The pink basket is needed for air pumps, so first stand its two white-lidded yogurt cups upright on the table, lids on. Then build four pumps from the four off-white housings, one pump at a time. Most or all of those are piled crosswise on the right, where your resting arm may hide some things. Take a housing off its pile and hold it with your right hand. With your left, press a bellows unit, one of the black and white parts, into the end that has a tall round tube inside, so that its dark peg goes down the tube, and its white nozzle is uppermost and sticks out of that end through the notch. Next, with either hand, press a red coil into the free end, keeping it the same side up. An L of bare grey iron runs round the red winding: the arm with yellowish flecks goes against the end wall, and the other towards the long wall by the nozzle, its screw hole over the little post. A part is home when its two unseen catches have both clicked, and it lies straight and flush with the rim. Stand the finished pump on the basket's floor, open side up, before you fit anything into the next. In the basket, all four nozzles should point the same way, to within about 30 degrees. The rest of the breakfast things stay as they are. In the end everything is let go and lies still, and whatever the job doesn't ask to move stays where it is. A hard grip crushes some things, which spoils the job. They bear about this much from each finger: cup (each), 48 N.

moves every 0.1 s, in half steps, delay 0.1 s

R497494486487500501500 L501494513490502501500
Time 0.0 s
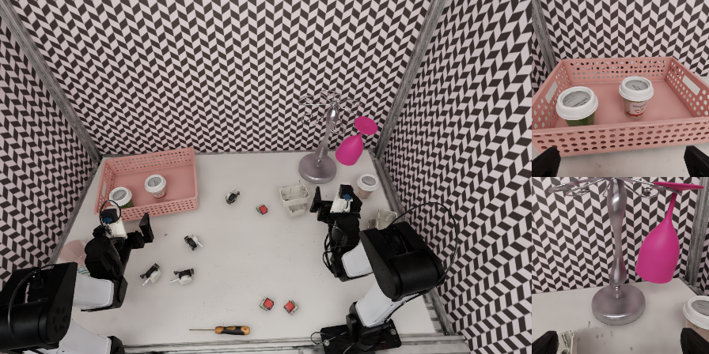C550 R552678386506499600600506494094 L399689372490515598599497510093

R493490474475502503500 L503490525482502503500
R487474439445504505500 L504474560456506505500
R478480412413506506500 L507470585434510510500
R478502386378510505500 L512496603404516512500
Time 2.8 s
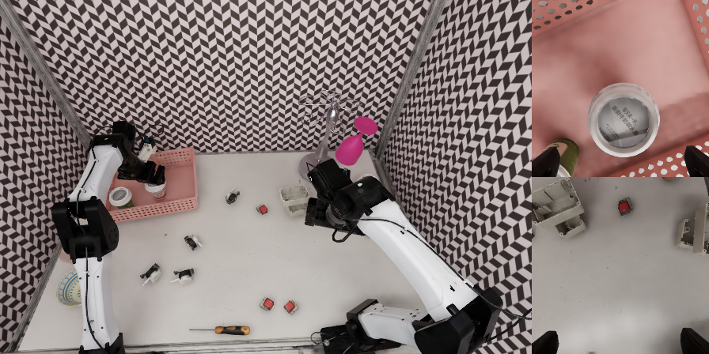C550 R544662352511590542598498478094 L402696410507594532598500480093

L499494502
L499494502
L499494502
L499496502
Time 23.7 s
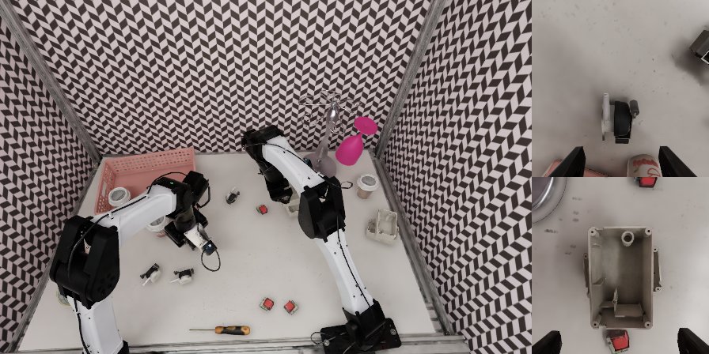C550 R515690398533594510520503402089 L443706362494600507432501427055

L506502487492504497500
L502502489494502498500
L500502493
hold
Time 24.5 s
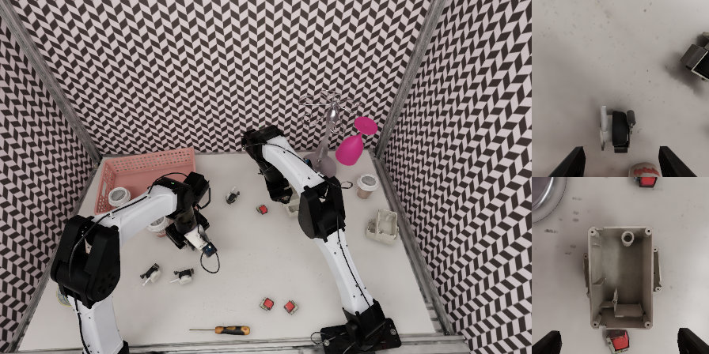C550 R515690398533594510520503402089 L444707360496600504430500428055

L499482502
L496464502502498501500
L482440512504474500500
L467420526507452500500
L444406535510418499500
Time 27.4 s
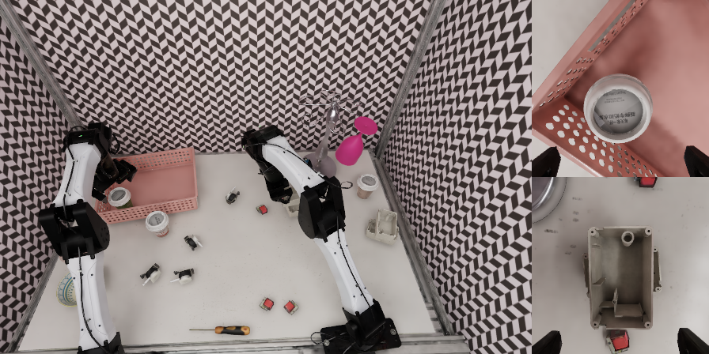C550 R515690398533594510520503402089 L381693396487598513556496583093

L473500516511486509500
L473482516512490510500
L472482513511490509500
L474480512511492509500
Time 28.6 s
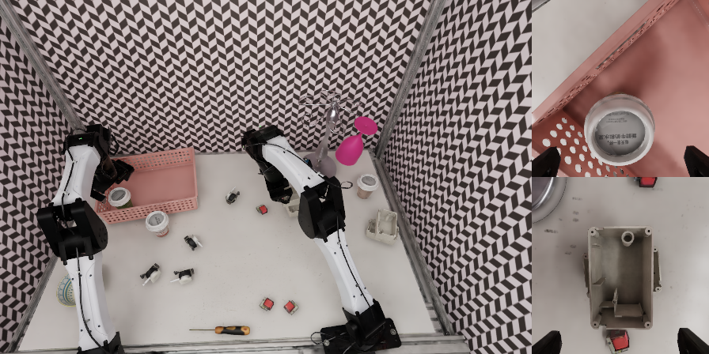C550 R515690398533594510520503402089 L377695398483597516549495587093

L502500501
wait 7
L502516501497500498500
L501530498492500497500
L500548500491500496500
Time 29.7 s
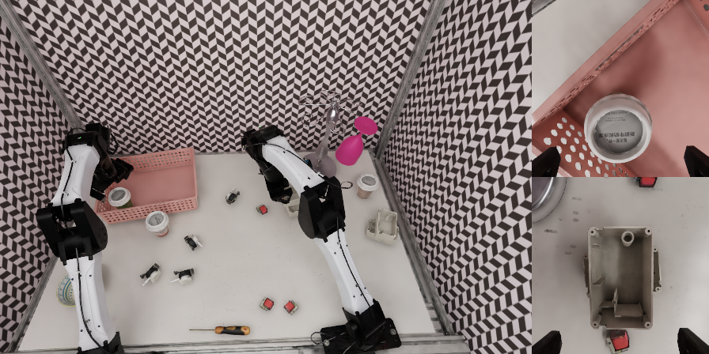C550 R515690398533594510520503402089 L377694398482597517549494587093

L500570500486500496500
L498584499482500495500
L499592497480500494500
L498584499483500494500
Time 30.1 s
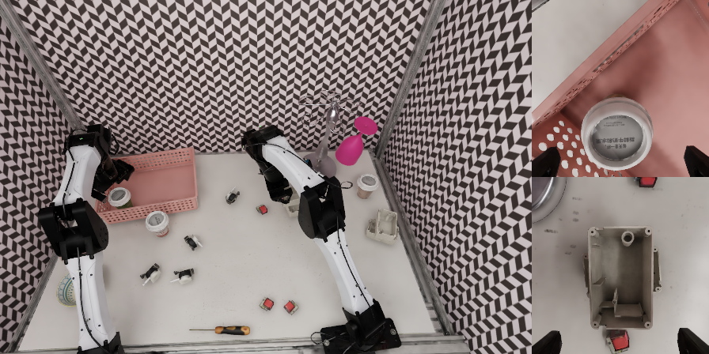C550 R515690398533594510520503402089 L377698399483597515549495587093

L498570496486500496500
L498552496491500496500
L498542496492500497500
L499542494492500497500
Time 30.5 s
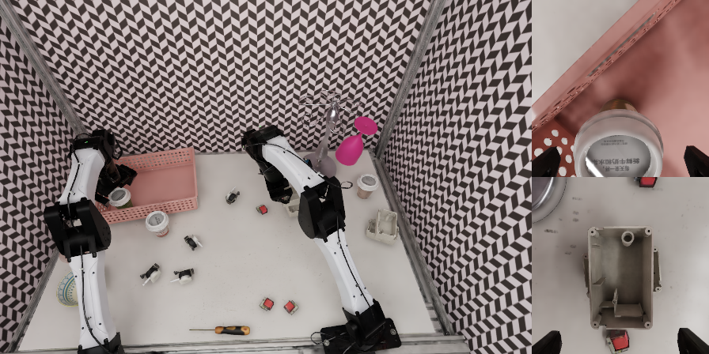C550 R515690398533594510520503402089 L377703399483598512549498587093

L500542493491500496500
L501542491491500496500
L501538491491500496500
L500538493491500496500
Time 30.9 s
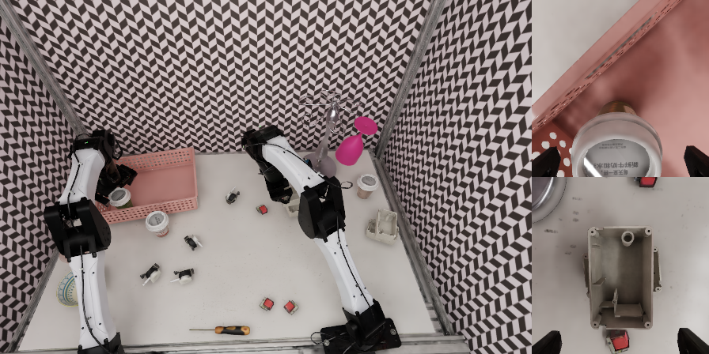C550 R515690398533594510520503402089 L377703399483598512549498587093

L502532494492500497500
L503522495
L504506498
L502496501
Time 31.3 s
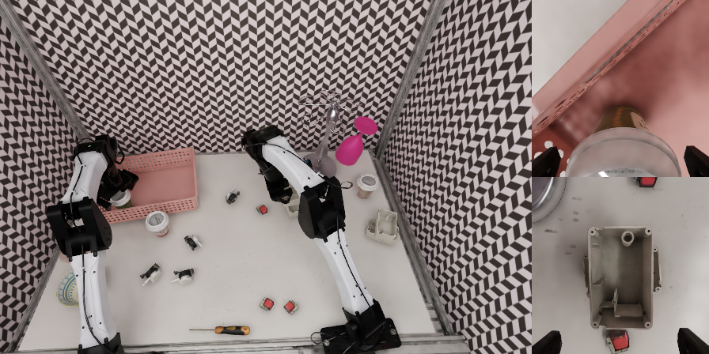C550 R515690398533594510520503402089 L377708398485598508549501587093

L501492503
L501494503
L501492503
L501494503
L501494503
L501494503
L501494503
L501494503
L501494503503500499495
L501494503503500499495
L501494503503500499492
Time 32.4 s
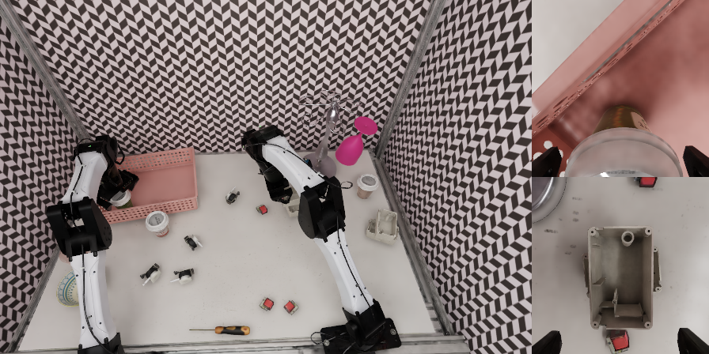C550 R515690398533594510520503402089 L377709398485599508549500587090

L500494500502500501492
L500494500500500500492
L501494498500500500492
L501494498500500500492
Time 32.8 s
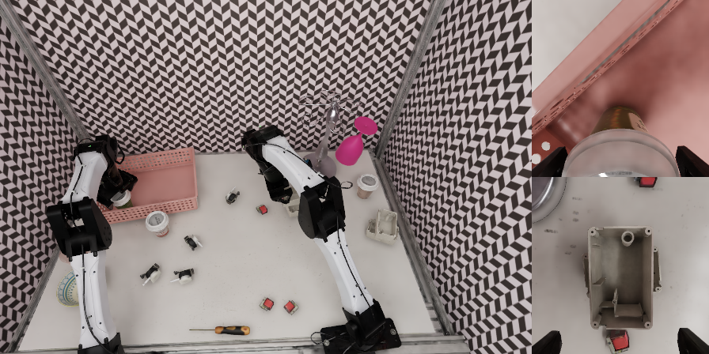C550 R515690398533594510520503402089 L377709399485598509549500587080

L500498496500500500492
L500498496500500500492
L499498497500500500492
L499498497500500500492
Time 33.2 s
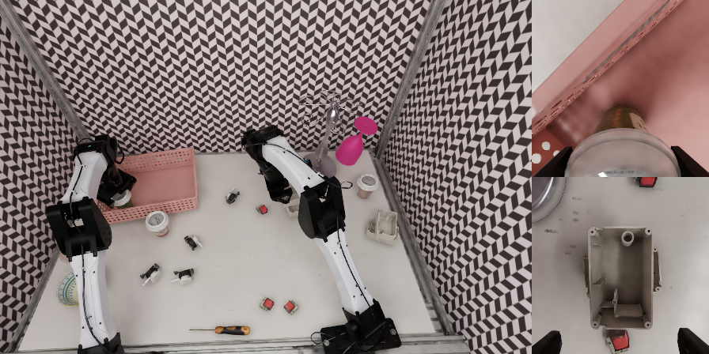C550 R515690398533594510520503402089 L377708399485598509549499587071

L499498497500500500495
L499498497500500500495
L501478498502500501506
L501460498504500500500
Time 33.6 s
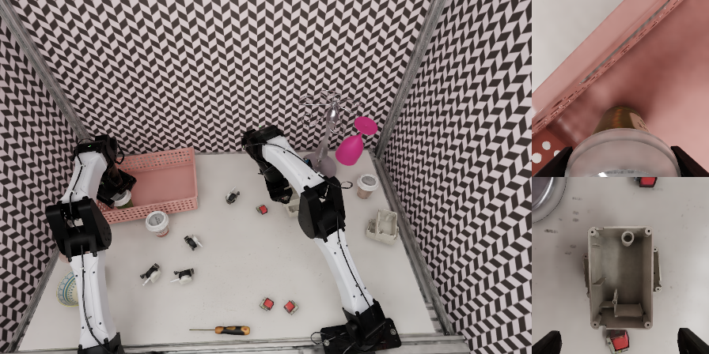C550 R515690398533594510520503402089 L377708398485598509549499587070

L501412498514500504500
L499366502525500506500
L497374508525500506500
L498404511520500506500
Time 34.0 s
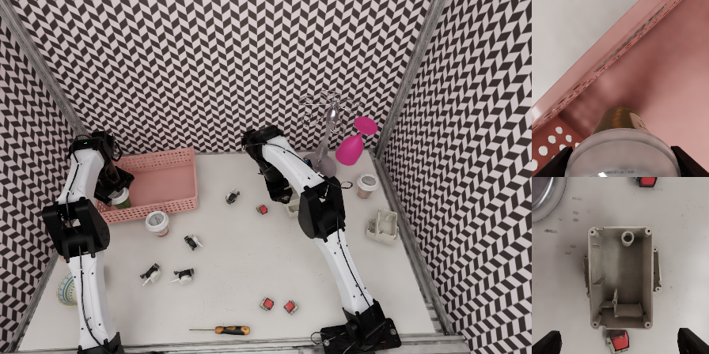C550 R515690398533594510520503402089 L377700397484598512549497587070

L497456508509500504500
L500496500
L500504500
L500504504
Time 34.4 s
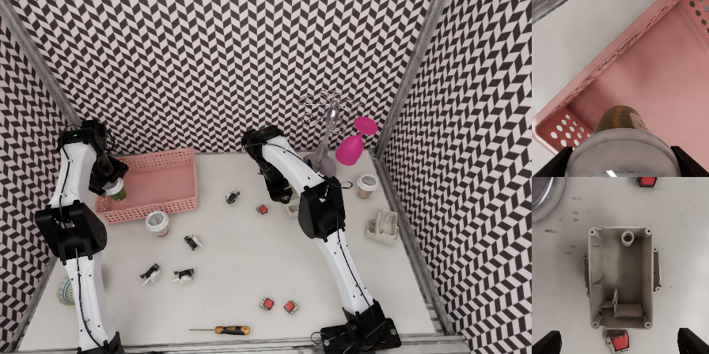C550 R515690398533594510520503402089 L377691398483597518549492587070

L497502508
L497504508
L498506506
L500512504
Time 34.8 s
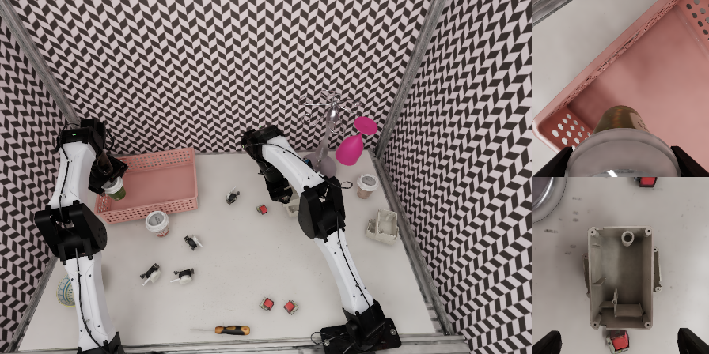C550 R515690398533594510520503402089 L377690398483597519549492587070

L498514503
L497510501
L498506499
hold
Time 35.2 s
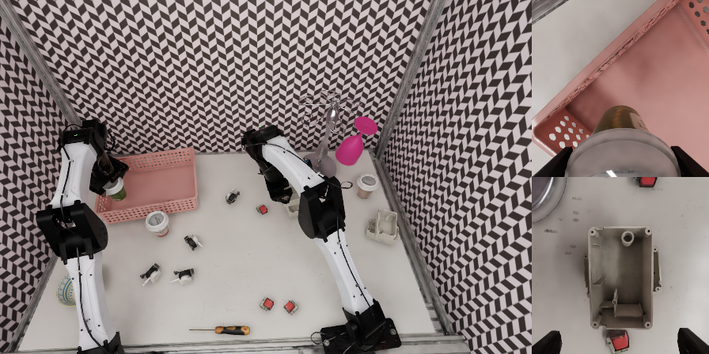C550 R515690398533594510520503402089 L377691398483597518549493587070

hold
hold
hold
hold
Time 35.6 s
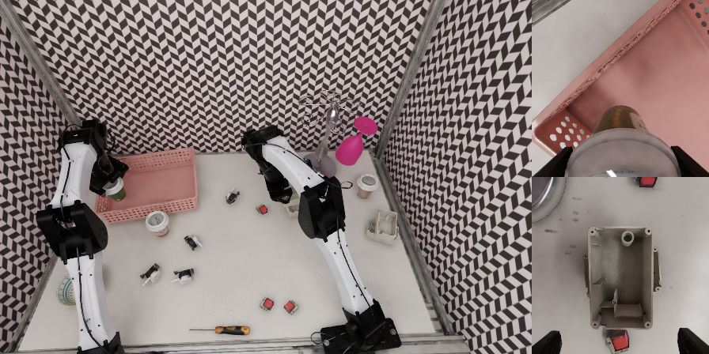C550 R515690398533594510520503402089 L377691398482597518549493587070

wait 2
L500496500
L500494500
L506446480508502503500
L511398462512502503500
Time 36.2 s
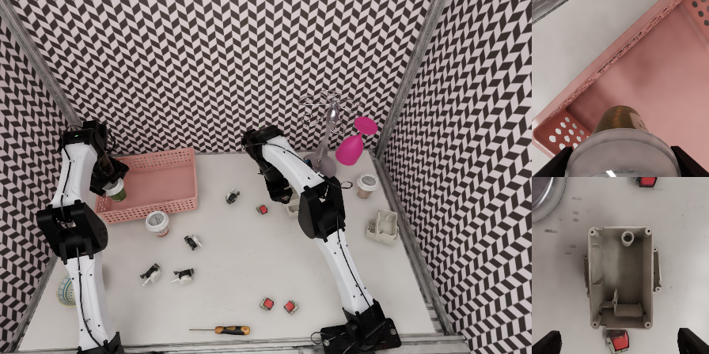C550 R515690398533594510520503402089 L377692398482597517549493587070

L522372414502506501500
L528354383491508499500
L539412344482510495500
L547482321473512494500
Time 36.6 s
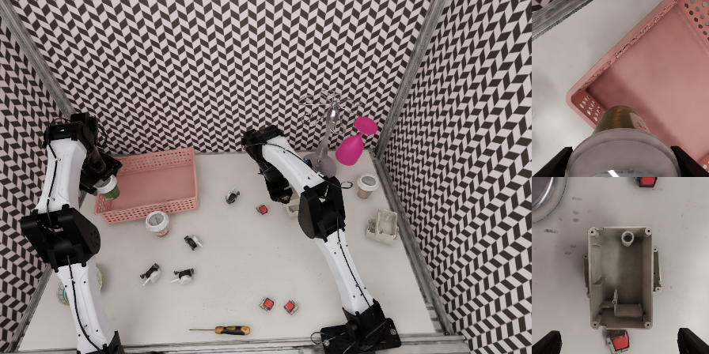C550 R515690398533594510520503402089 L378679391482596519550492586070

L543566342477512495500
L530602398494510498500
L511624472509508501500
L501630517515506503500
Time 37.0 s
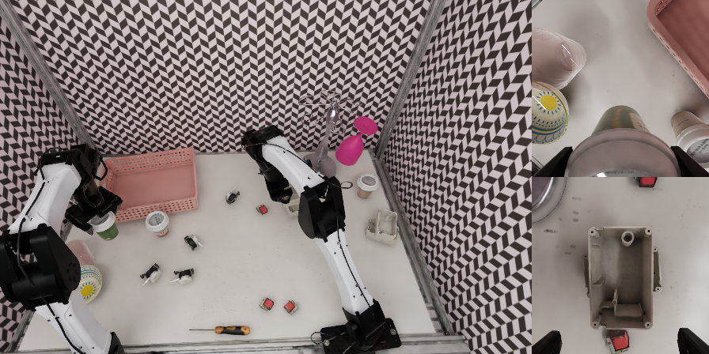C550 R515690398533594510520503402089 L386687358487599500553507584070

L495604542519506503500
L493582543519504503500
L495558537515504503500
L497544527509502501500
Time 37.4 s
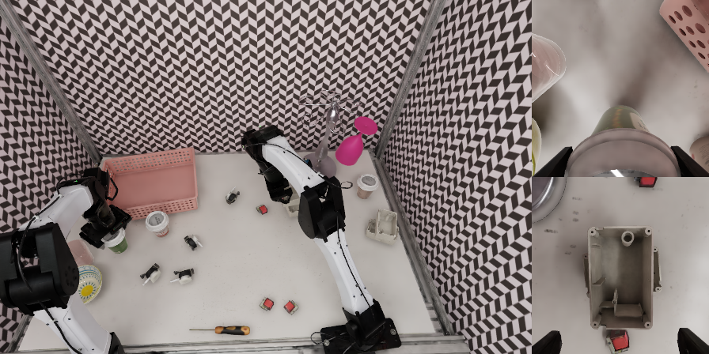C550 R515690398533594510520503402089 L386704359485599505554503584070

L500534519506502499500
L501530513
L501524506
L503518502
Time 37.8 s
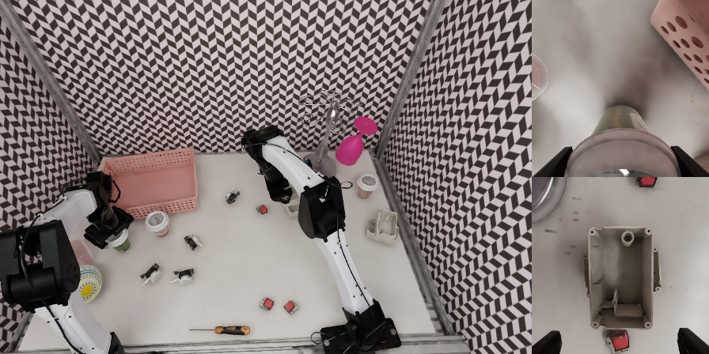C550 R515690398533594510520503402089 L385709362484598510554500584070

L504512500497502498524
L504510498497502498524
L505510496497502498514
L505512496
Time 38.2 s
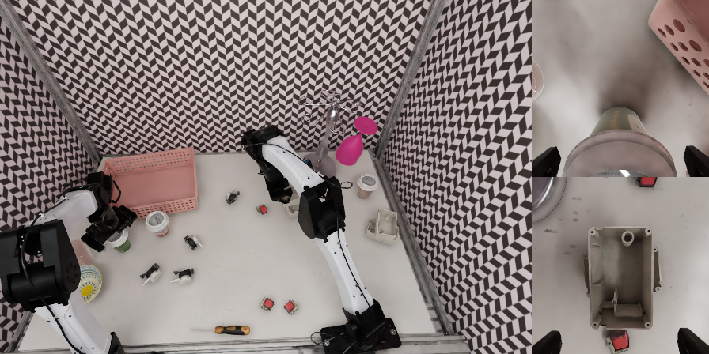C550 R515690398533594510520503402089 L385709362484598511554500584093

L504512493
L504510493
L507490493
L509468494
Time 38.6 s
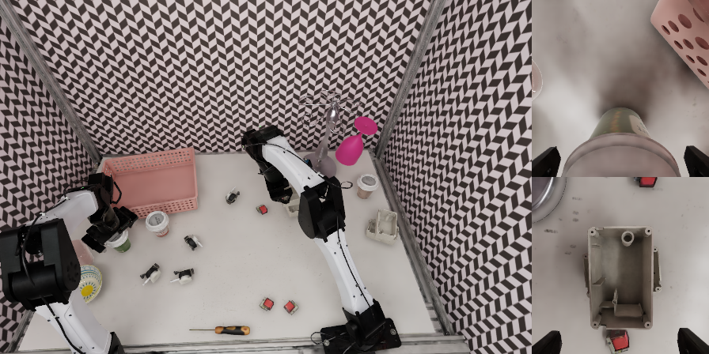C550 R515690398533594510520503402089 L385710362485598509555501584093

L513426491
L516386494501502498500
L524346499502520501500
L534328491499538502500
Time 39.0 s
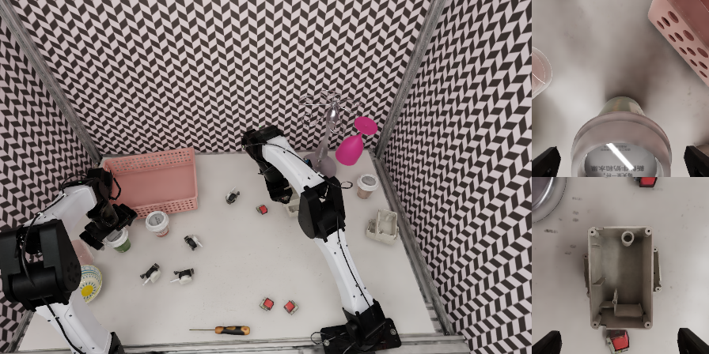C550 R515690398533594510520503402089 L386706361485599506556503583093

L552366479489570502500
L566414468481594504500
L573462461474612507495
L576478468475620505495
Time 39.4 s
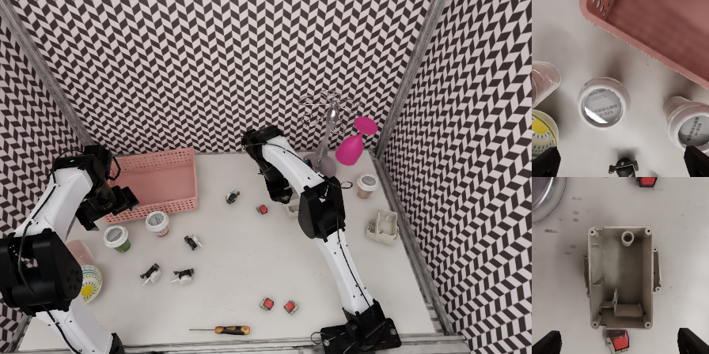C550 R515690398533594510520503402089 L393685363486598510580506560092

L571478479482624505493
L570476483485624505493
L571476486486626503493
L571476486486628503493
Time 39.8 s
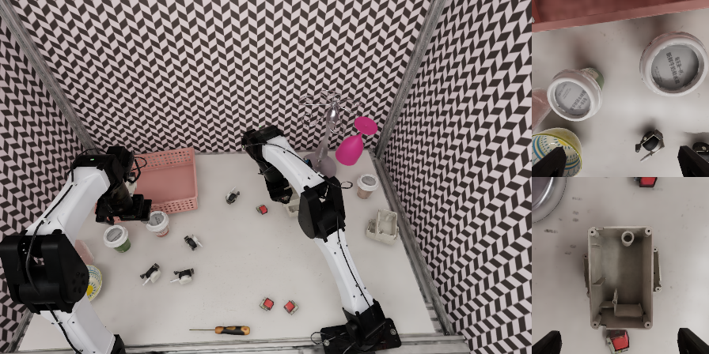C550 R515690398533594510520503402089 L404685361487599505599513502083

L571476489489628502493
L570476491490628501493
L571476493490628501493
L572476496491628499493
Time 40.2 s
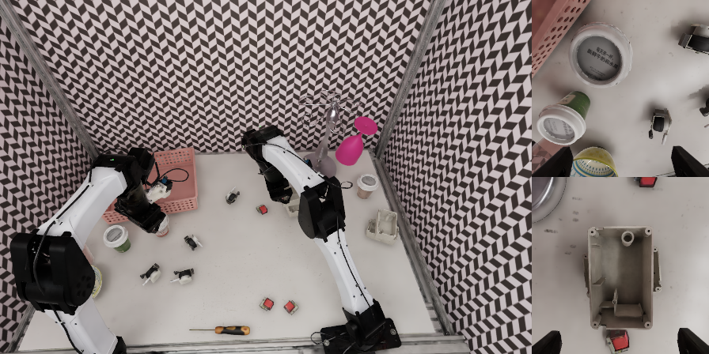C550 R515690398533594510520503402089 L414685360488599504580512442073

L572486496491628499493
L573500494488628500493
L575522494488628500493
L576540497487628499493
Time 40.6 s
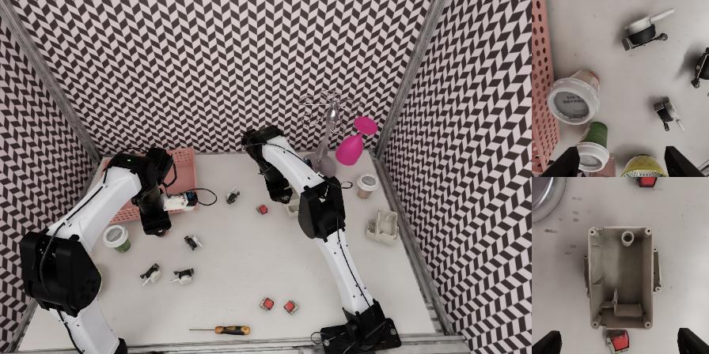C550 R515690398533594510520503402089 L424684361489599506537509408064

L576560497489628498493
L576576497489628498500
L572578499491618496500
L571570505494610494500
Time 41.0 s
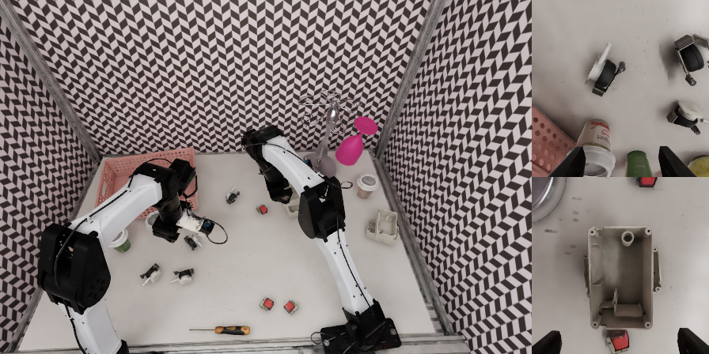C550 R515690398533594510520503402089 L436695359490599503468500405055

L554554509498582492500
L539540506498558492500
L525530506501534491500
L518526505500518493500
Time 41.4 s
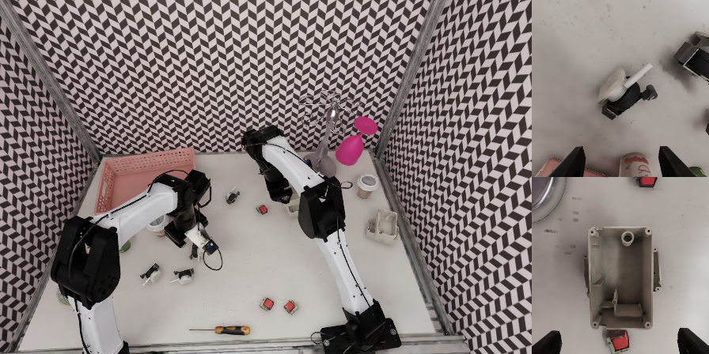C550 R515690398533594510520503402089 L443704360492600504435497424055

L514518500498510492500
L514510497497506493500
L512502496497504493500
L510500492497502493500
